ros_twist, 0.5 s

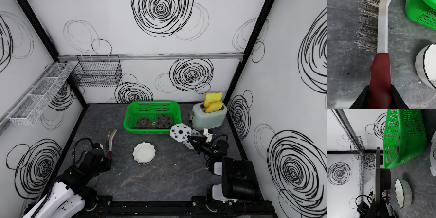R 293 -207 156, 63 78 -4, -3 -3 -100, 6. L 185 246 89, 62 -11 -77, 16 -95 27, 31. Camera -148 -69 882, 67 1 -74, 0 -100 -1

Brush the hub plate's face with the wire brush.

right_twist: {linear: {x: 0.046, y: -0.140, z: -0.062}, angular: {x: -0.05, y: 0.06, z: -0.35}}
right_gripper: {position: 0.000}
left_twist: {linear: {x: 0.024, y: 0.010, z: -0.109}, angular: {x: 0.23, y: 0.13, z: -0.06}}
left_gripper: {position: 0.000}
